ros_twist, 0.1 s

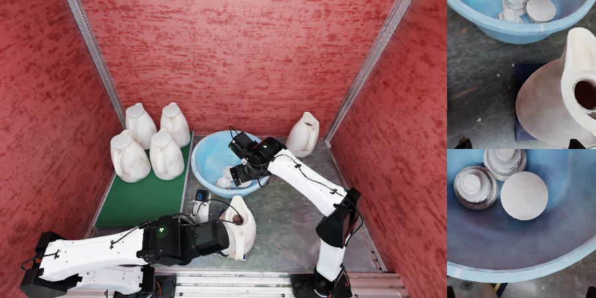R 329 -58 213, 37 -2 -93, 29 -95 13, 89. L 134 92 240, 65 -25 -72, -23 -96 13, 67. Camera -125 66 867, 67 -3 -74, -2 -100 3

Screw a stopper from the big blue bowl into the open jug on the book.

right_twist: {linear: {x: 0.109, y: -0.043, z: -0.091}, angular: {x: -0.04, y: 0.11, z: 0.21}}
right_gripper: {position: 0.090}
left_twist: {linear: {x: -0.108, y: -0.078, z: -0.009}, angular: {x: -0.11, y: -0.10, z: -0.08}}
left_gripper: {position: 0.068}
